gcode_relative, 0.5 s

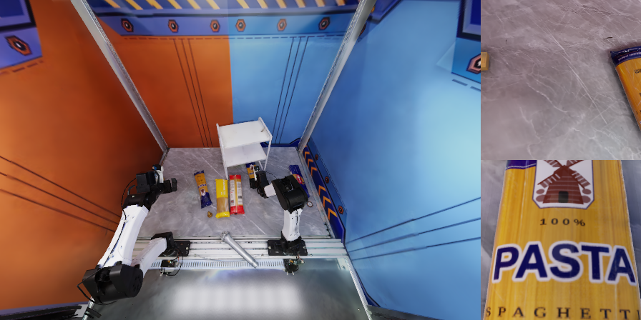R 430 -174 14, 75 16 -64, 23 -97 2, 71. L 284 343 211, 72 10 -69, 14 -99 1, 96. Camera -127 -67 890, 65 0 -76, -1 -100 -1

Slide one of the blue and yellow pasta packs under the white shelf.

T1 G91 G1 X0.2 Y0.1 Z0.5 A0.4 B0.2 C0.1 S30.7
